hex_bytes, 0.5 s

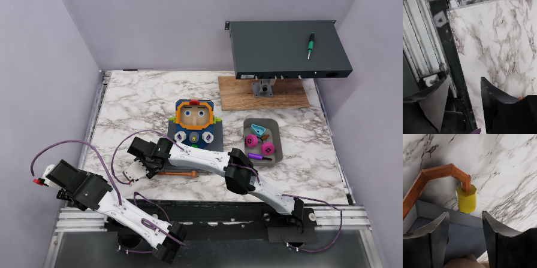R -183 888 390, -36 90 23, -63 -42 66, 45. L -377 779 231, -57 77 30, 26 -18 95, 44. Camera 956, 0 87 49, 100 -1 0

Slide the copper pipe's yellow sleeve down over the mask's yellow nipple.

8008008008008008007DC8017EE8078078017FA836
